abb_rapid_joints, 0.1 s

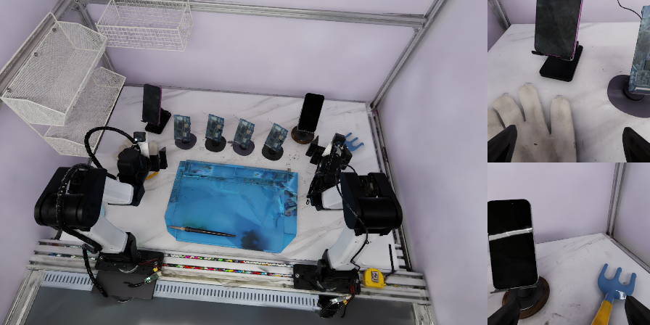R joints 4 103 27 70 19 4, 428 -320 121, 96 -26 -12, -26 -97 -3, 93. L joints 3 92 18 51 -2 3, 377 321 68, 92 7 -40, 5 -100 -5, 93. Camera -127 -37 889, 50 2 -86, 8 -100 3
T_ROB_R: MoveAbsJ [4.4,103.0,26.7,69.8,19.2,4.3], vmax, fine, tool0;
T_ROB_R: g_MoveTo 92.6;
T_ROB_L: MoveAbsJ [2.8,92.1,17.9,50.5,-2.5,3.3], vmax, fine, tool0;
T_ROB_L: g_MoveTo 92.6;

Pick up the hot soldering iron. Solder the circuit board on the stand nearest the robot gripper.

T_ROB_R: MoveAbsJ [4.5,101.6,26.2,66.7,17.6,3.2], vmax, fine, tool0;
T_ROB_R: g_MoveTo 52.9;
T_ROB_L: MoveAbsJ [2.7,91.3,18.3,47.1,-2.5,3.0], vmax, fine, tool0;
T_ROB_L: g_MoveTo 79.3;
